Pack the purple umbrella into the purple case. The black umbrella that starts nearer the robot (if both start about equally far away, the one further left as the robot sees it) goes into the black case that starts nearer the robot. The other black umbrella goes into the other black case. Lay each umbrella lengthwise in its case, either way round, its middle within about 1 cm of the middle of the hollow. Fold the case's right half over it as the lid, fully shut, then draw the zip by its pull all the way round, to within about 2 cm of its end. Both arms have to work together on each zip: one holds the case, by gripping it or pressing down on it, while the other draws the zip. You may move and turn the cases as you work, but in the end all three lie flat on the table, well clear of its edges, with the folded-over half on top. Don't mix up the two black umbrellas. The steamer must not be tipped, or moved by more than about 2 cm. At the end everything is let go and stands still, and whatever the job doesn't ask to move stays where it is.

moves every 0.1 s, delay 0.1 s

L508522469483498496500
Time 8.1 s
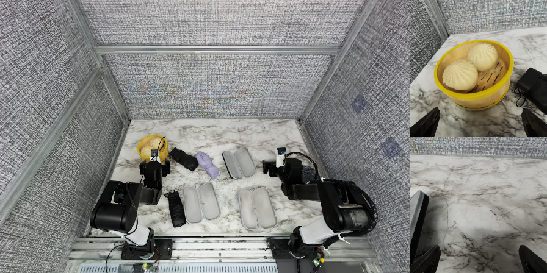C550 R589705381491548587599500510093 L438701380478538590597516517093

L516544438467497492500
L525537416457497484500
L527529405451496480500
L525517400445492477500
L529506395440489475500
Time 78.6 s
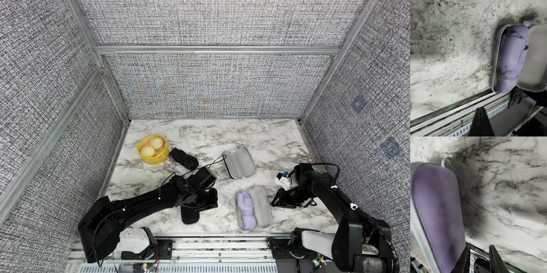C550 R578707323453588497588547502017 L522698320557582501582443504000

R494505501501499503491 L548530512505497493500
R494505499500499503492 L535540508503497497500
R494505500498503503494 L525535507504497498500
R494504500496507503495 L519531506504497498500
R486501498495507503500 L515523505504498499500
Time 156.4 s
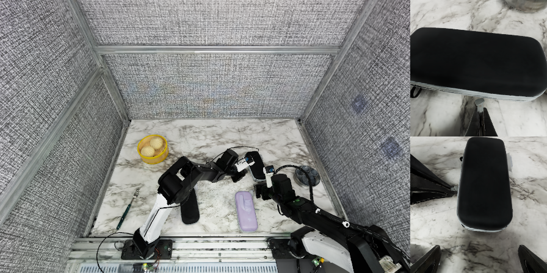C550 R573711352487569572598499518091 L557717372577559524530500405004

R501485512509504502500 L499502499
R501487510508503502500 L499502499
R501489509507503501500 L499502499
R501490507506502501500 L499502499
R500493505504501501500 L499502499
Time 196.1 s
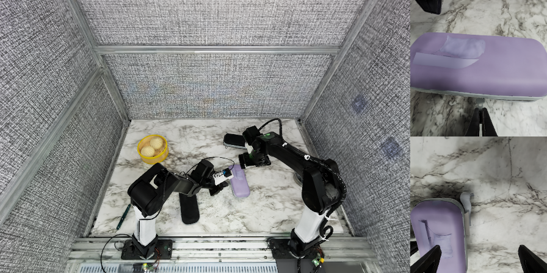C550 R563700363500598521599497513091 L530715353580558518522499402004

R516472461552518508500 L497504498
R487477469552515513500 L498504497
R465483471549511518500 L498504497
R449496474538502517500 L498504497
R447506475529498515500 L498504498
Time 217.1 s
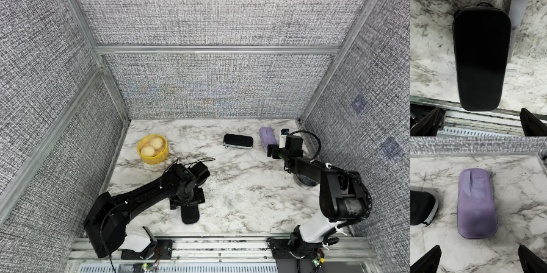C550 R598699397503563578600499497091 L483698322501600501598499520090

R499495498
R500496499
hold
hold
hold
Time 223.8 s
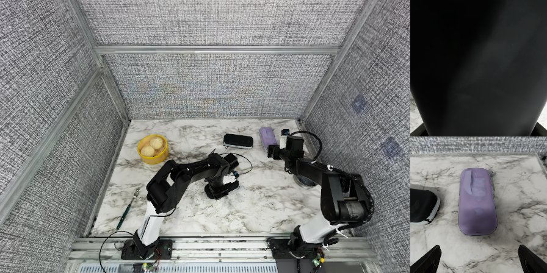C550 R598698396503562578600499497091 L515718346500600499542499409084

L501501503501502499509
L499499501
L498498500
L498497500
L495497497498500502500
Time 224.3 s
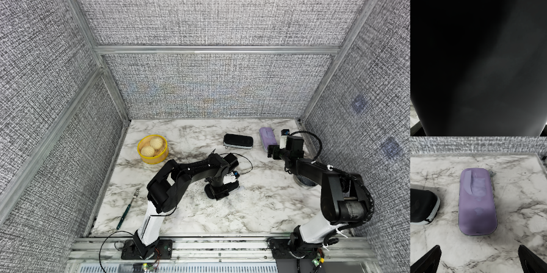C550 R598698396503562578600499497091 L515719347501600500540500408092

L492497493497500503500
L492487492497500503500
L494478493497500503500
R501510492494505505500 L493469496499497503500
R502521483487509509500 L495460500501493503500
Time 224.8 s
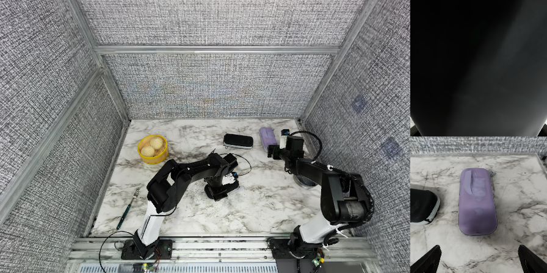C550 R598698396503562578600499497091 L513717345496600497540498408092

R487523470480514517500 L495453504508480504500
R472521460474518524500 L494447505514468506500
R455509455472522528500 L498453493521457510492
R446498454472525530500 L504460480525452514492
R444495451470530528500 L515469473530449511484
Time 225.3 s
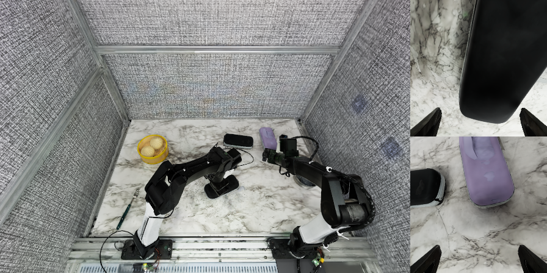C550 R585703385495580560595523478091 L513704345486599510566516427085

R446499445467533525500 L521474477536447507484
R445502442464535519500 L515481480541447502484
R445501442463537514500 L507484478544448499485
R449502442463539507500 L511483479547452491484
R456508441462541501500 L523481482550457482485
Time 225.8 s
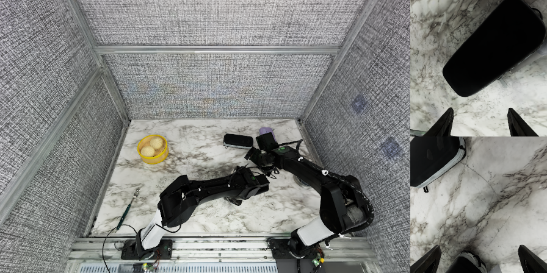C550 R557697370485593534572534440091 L523699332470587539591538484055

R456510441464538494500 L522480482549465477484
R452507445467535489500 L512479478547471476486
R454504457474527488500 L506481479539479479485
R460504466480522489500 L504487480533485484490
R480505474485516490500 L502493487524490490493
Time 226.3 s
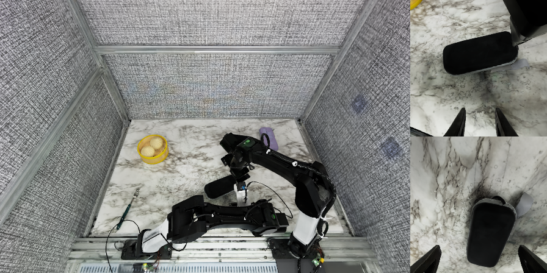C550 R529697356491599508550512414091 L533695320477568569597508524029

R491505479488511491500 L501496493517493495500
R503506484490508491500 L499492499511496497500
R508506487492505492500 L498489502508497499500
R509506487493503492500 L497488501506499500500
R509506487493501493500 L497489501505500502500
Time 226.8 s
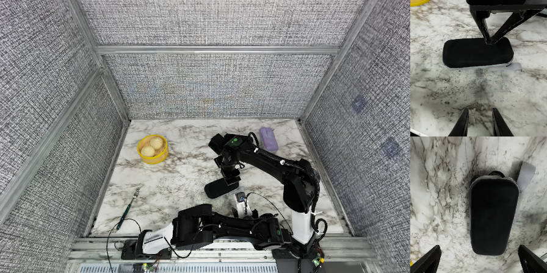C550 R525697355494600504541506409091 L534696318476562575595499531026

R508506488494500493500 L497490500505500503500
R508506489494500493500 L497490500504500503500
R508506490495500494500 L497492501503500503500
R507504493496500495500 L497496500502501502500
R506501496498500497500 L498498499
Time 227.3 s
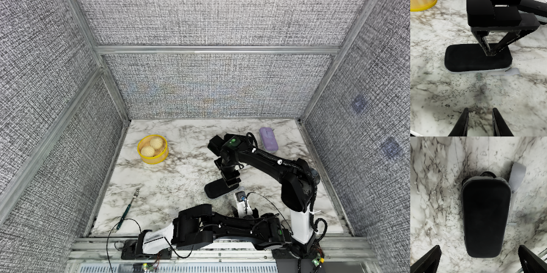C550 R527699352499600499541499409091 L533694318475559577595499532026

R504500498
hold
hold
hold
hold
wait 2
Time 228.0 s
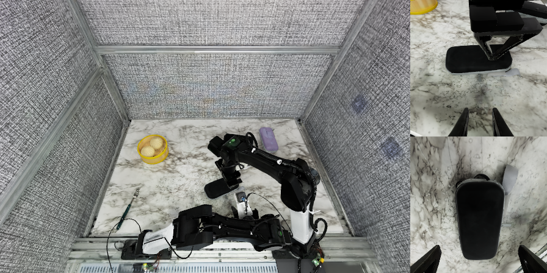C550 R527699352500600498541498409091 L533694318475558577595500531026

hold
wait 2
R498510505500499506500
R496520509501498511500
R499527508499499512500
R500523509500500513500
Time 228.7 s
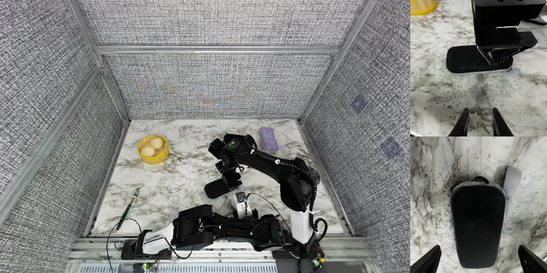C550 R529707351498600495541496409091 L533694318475558577595500531026

R496515510501500514500 L506502500500501497500
R492513508501499513500 L513504501500502494500
R490511506501498513500 L509512506500502495500
R491512505500498512500 L504520511500502496500
R495513502499499509500 L499525514
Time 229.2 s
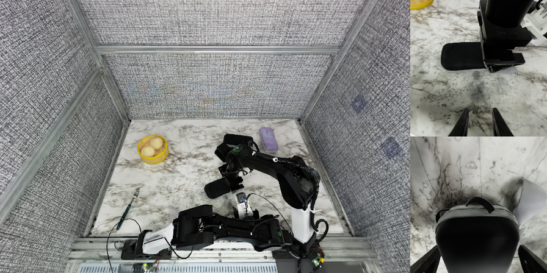C550 R531717352489599493540498408091 L533700319477559577596499529026

R499513500498500506500 L499524518501501497500
R498508500499499505500 L498520520501500497500
R497505500499499504500 L496518519501500498500
R496502501499499504500 L495513516
R496501501499499504500 L495509512501501499500
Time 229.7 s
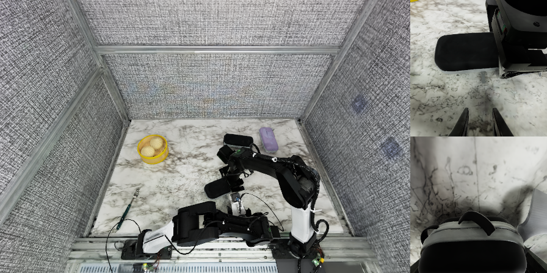C550 R531719352487599492540498408091 L528710324474559577595502531026

R497501501499499503492 L500501508
R498501501499499503492 L504495506502501497500
R499501500499500502484 L506492505502501497500
R499501499499500501484 L505492505502500497500
R499501499499500501484 L504492504
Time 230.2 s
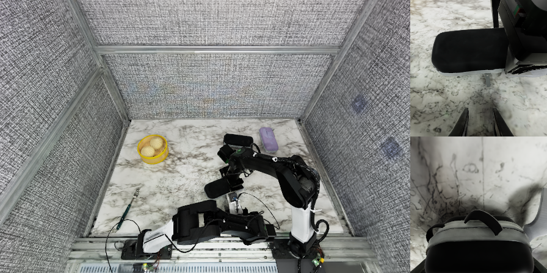C550 R530719352485599492540499408081 L528712325474558577595502530026

R499501499499500500492 L504492504
R499501499499500500492 L504493504
R499501499499500500492 L504494503
L503496502
L503498501
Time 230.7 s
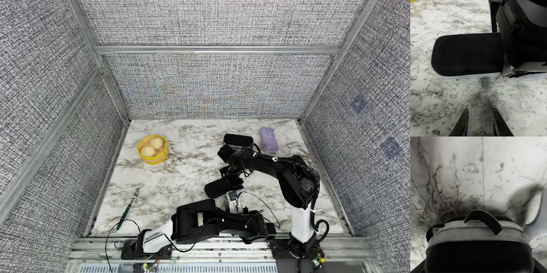C550 R530719352485599492540499408081 L529710326475558578595500530026

hold
hold
hold
hold
hold
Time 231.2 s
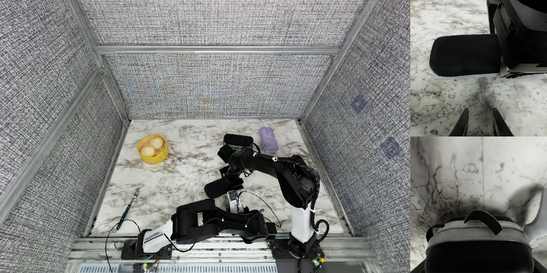C550 R530719352485598492540498408081 L529710326476558578595499530026

hold
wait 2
L503505507500502499500
L507510515500504498500
L503513519500503499500
L498514520
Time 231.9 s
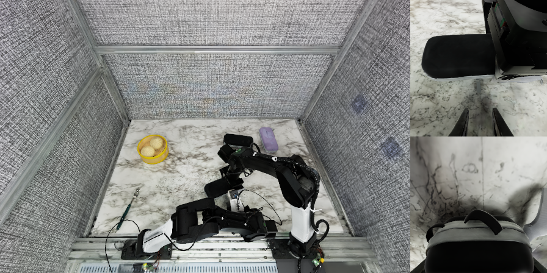C550 R530719352485598491540498408081 L530712331478559578596498529026

L496513516
L496513513
L494511510500501502500
L491510509
L492508505
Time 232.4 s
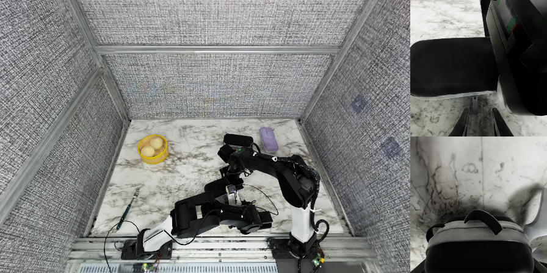C550 R530719352484598491540498408081 L528716336478559578596499529026

L493506502
L497503500
L498502499
L497502499501500501492
L497502499501500501492
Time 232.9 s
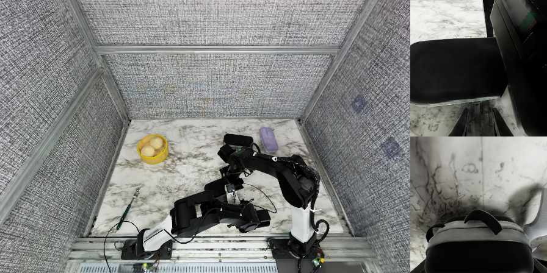C550 R530719352484598491540498408081 L528716336478559578596499528021

L497502499500500501486
L498502499500500501488
L499501499500500500490
L500501499500500500494
hold
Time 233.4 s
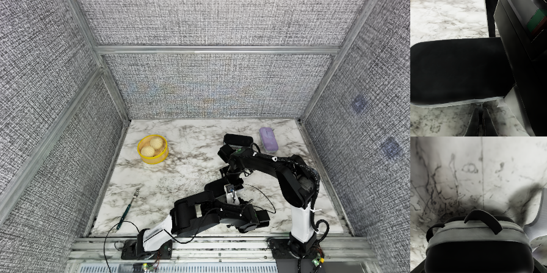C550 R530719352484598491540498408081 L527717336477558578596500528004

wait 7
R501498499500496500490 L501498499500503499498
R502496498499492499490 L502495499500506498498
R501495499500489499490 L497494496500507498498
R501495500500487500490 L493494494500507498498
R501494500500487500490 L490494491501506499498
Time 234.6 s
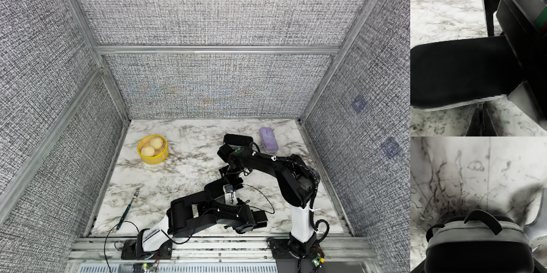C550 R529719352484598489546498411081 L525716335483559579598500522003

R502494501501487499490 L487494490501505499498
R503494502501487499490 L487494490501504499498
R505494504501488499490 L487494489501503499498
R506494504501487498490 L492494489501504499498
R507494504502487498490 L496494489501506498498
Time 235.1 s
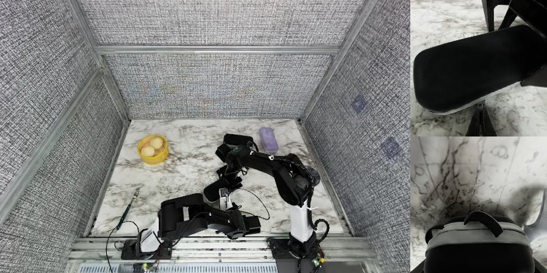C550 R528719352485598486557497418081 L520716331487559580599499516003

R507494505502485498490 L499494489502510498498
R507494505502484498490 L501494488502513498498
R506494507502482498490 L502493490502516498498
R506494507502481498490 L505492492502518498498
R506494506502480498490 L506492495502520498498
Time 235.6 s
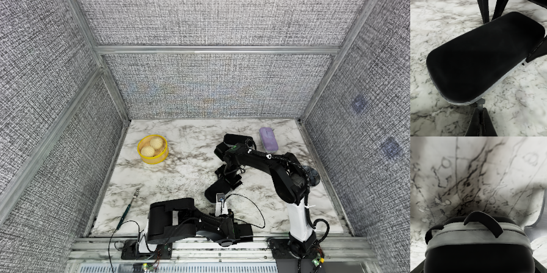C550 R527719353487598484570497428081 L517716325500559581600500500004

R506494506502479498490 L508491496502521498498
R505494506502479498490 L509490498502522498498
R504494506502478498490 L510490500502522498498
R504494505502478498490 L510490502503523498498
R503494505503478498490 L510490503503523498498
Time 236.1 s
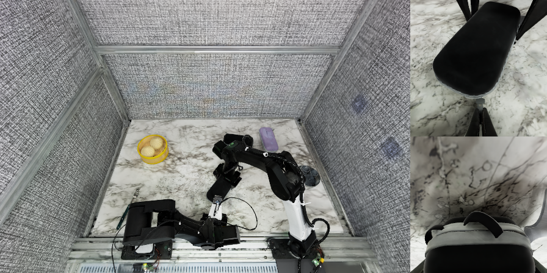C550 R527719355491598480584497446081 L514716323522560577596500473004

R503494505503478499490 L510490503503524498498
R503494505503478499490 L512490502503525498498
R502494506503478498490 L513490501503525498498
R501494506503477498490 L513491499503526498498
R500494507504477499490 L513492498503527498498
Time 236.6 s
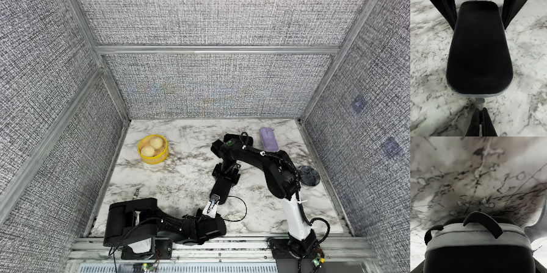C550 R526719355495597478594497466081 L511716324539561569587500451004

R501494507504478499490 L512492497503528498498
R501494507504478499490 L512492497503528498498
R500494507504478499490 L512493496503529497498
R501494507504477499490 L513493497502529497498
R501494506504477499490 L513493497502529497498
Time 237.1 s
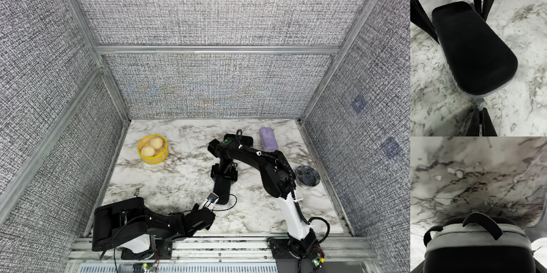C550 R524719356498598478599499485081 L510716326554561559573501432003

R501494505503477499490 L513494499502528497498
R501494505503477499490 L513495499502528497498
R500494505503478499490 L512495503501525497498
R500494505504478499490 L512496506501523497498
R500494505504479499490 L512496510501520497498
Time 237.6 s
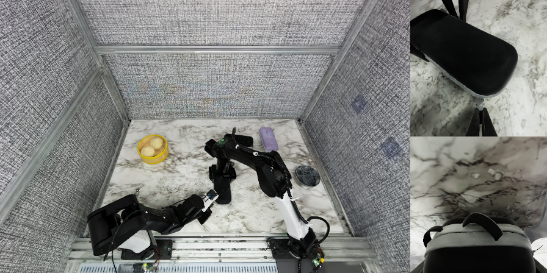C550 R523719356502598478600499505081 L510716329565561545556501417003

R500494505503480500490 L513496512501518497498
R501495506503481500490 L512496512501515497498
R501495505503482500490 L511496512501514497498
R500495505503483500490 L509496513501512497498
R500495504503484500490 L507496513501510497498
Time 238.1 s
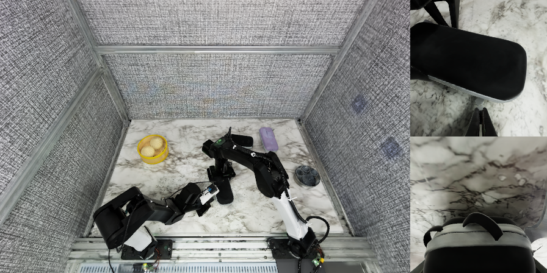C550 R522719356506598479598499520081 L511716335571561536545500411003

R500495504503487500490 L506496510501508497498
R500495504503489501490 L505496510501506497498
R501495504502490500490 L504496510501504497498
R500495504502490500490 L504496512501504497498
R501495504502490500490 L504496510501503497498
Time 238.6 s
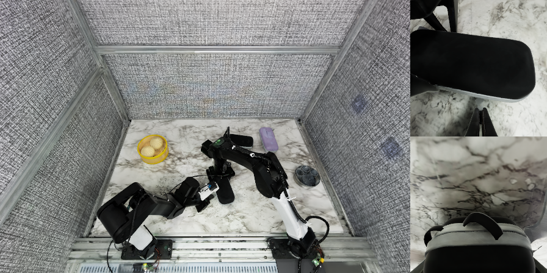C550 R521719357507598480596499528081 L511716338573561532540499408003

R500495504502491501490 L503495511501502497498
R500495504502493501490 L502495512501501497498
R500495503502494500490 L502495512502501497498
R500495503502495500490 L503495511502501497498
R500495503502496500490 L504495509501501497498
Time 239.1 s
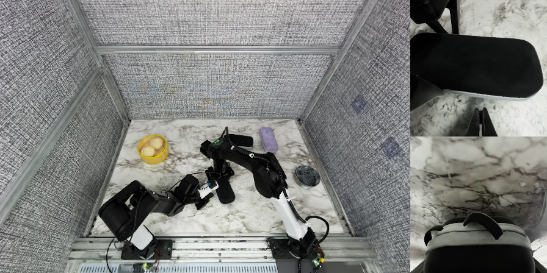C550 R521719356508598481595499532081 L511716340573561532540500408003

R501495503502496500490 L504495508501501497498
R501495503502497500490 L504495507501501497498
R501495503 L503496507501501497498
R501495502 L503495506502501497498
R501496502 L503496504
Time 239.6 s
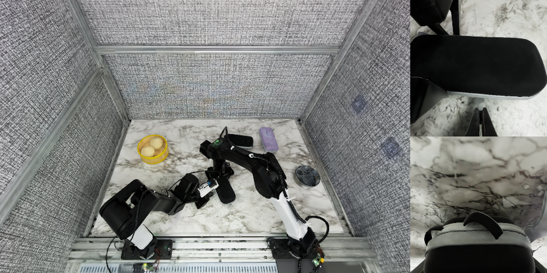C550 R521719357508598482593499536081 L511716341573560532540500408003

R501496501 L503496502
R501496501 L503496502
R500496500 L503496501
R500496500 L503496501
R500496500 L503496501
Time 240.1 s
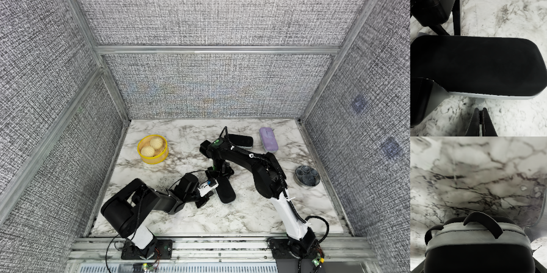C550 R521719357509598483593498536081 L511716342574560532540500408003

R500496500 L502496501
R500497499 L502496501
R500497499 L502496501
R500497499 L502496500
R500497499 L502496500
R500497499 L502496500
R500497499 L502496500
R500497499 L502497500
R500497499 L502497501
R500497499 L502497501
R500498500 L502497501
R499498499 L501498500
hold
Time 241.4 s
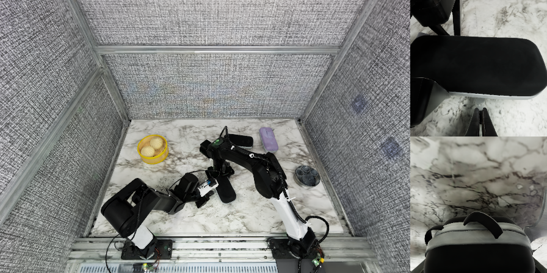C550 R521718357509598483593497536081 L511715342574559532539500408004

hold
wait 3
R500503499 L500505500
R501506499 L499510501
R500506499 L499510501
R499506500 L499509500
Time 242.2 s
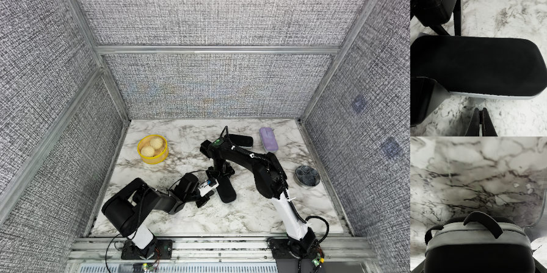C550 R522718357510598484594496535081 L512716342575558532539500408004

R498504500499499502514 L498507500
R498504500499499502512 L497507500
R498504500499499502509 L497507500
R498504500 L497507500
R498505500 L497507499
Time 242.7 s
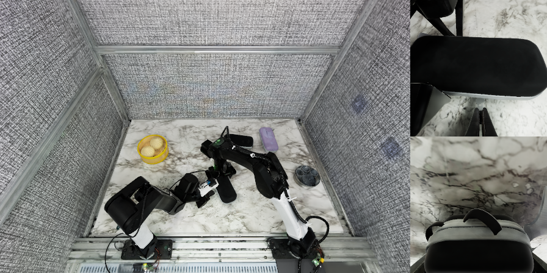C550 R522718357509598483594498535091 L512716343576557532539500408004

R498504501 L497506499
R500494500500500499500 L497506498499500503498
R503484499500500497500 L497506498499500503498
R500474506503501499500 L497506498499500503498
R497467513506501501500 L497506498499500503498
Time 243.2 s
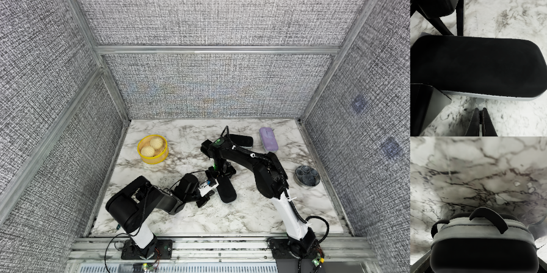C550 R522716357508598483593499536091 L512716343576557532539500408004

R493462521512500504500 L497506498499500503498
R492459526515498507500 L497506498499500503498
R509460527518498507500 L497506498499500503498
R525464529519499507500 L497505498499500503498
R539468533525504508500 L497505498499501503498
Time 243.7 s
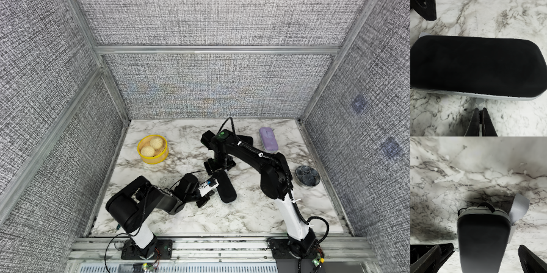C550 R522703364499600497593502537091 L512716343576557532539500408004

R542470541532507510500 L497505497498501502498
R542476513537509511500 L497505497
R539478486541509511500 L497505498498500502498
R532481464545513512500 L498505498498500502498
R520478462549516515500 L498505498498500502498
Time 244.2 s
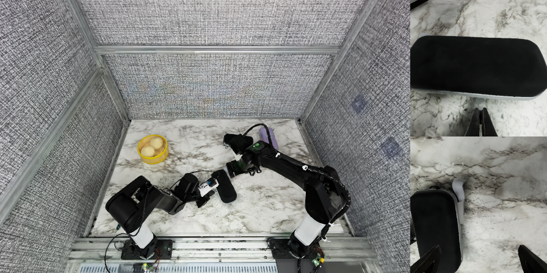C550 R547697351492593536596498528091 L512716343576557532538501408004

R492484464548513520500 L498505497
R472490463544510523500 L497505497
R457504463534503519500 L497505497
R454514463525499516500 L498504498
R466516481517502510500 L498504498
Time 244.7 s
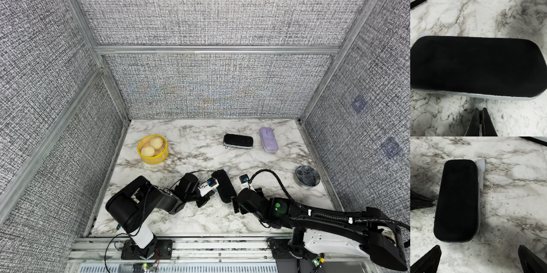C550 R538705327474571566592498538091 L512716343576557532538501408004

R477516494512504505500 L498503498
R486505506509507505500 L498503498
R491497509508507506500 L498503498
R494493507506505506500 L498503498
R496494506505504505500 L498503498
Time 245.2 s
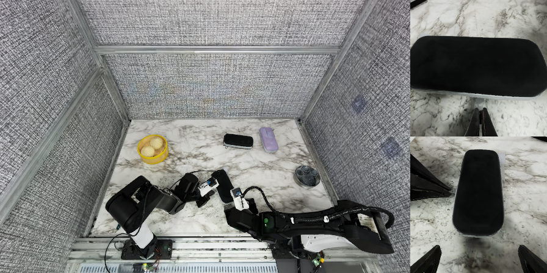C550 R534708326474566570593498536091 L512716343576557532538501408004

R497496505504504503500 L498503498
R498496505504504503500 L498503498
R498497504503503502500 L498503498
R498498502502502501500 L498503499
R498498501 L498503498
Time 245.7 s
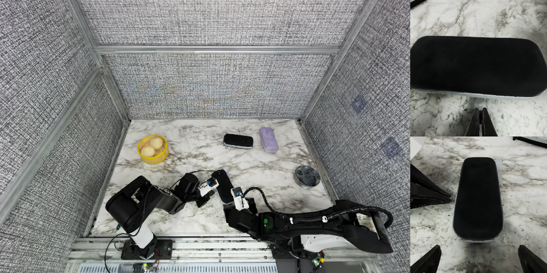C550 R534708327475563573594499533091 L512716343576557532538501408004

L499502499
R498499501 L499503499
R498498500 L499502499
R498498500 L499502499
R498498500 L499502499
L499502499
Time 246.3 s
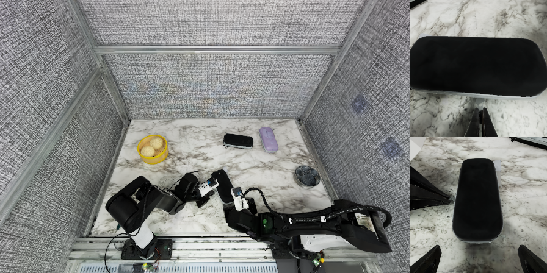C550 R533707327475563574594499533091 L512716343576557532538501408004

L499502499
L499502499
L499502499
R491503507501497503500 L499502499
R482505514502495505500 L499502499
R481511520501495505500 L499502499
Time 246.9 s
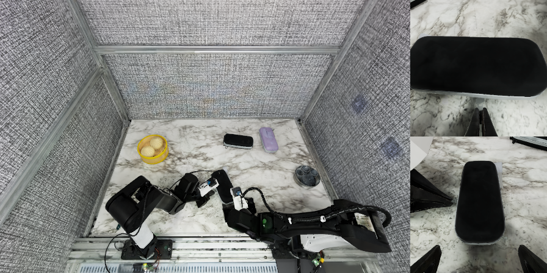C550 R531708330473561574594500534091 L512716343576557532538501408004

R484515521501496503500 L499502499
R488518520500496502500 L499502499
R491520519500497501500 L499502499
R495521517499498500500 L499502499
R498520514498499499500 L499502499
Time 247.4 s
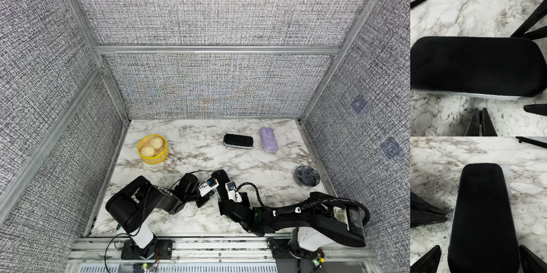C550 R529716338476562574595498532091 L512716343576557532538501408004

R498512508 L499502499
R496505504 L499502499
R494500501500497502500 L499502499
R495500501500497502500 L499502499
R496501500500498501492 L499502499
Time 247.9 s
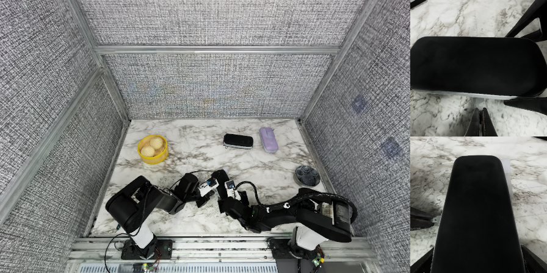C550 R529718340476563574594498533090 L512716343576557532538501408004

R497501500499498501492 L499502499
R499502500499499501484 L499502499
R499501500499499501484 L499502499
R499501499500499501484 L499502499
R499501499500499501492 L499502499
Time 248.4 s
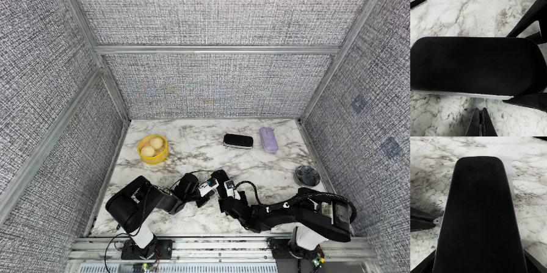C550 R529718340475563574594498533082 L512716343576557532538501408003

R499501499500499501492 L499502499
R499501499499499501492 L499502499
L499502499
L499502499
L499502499
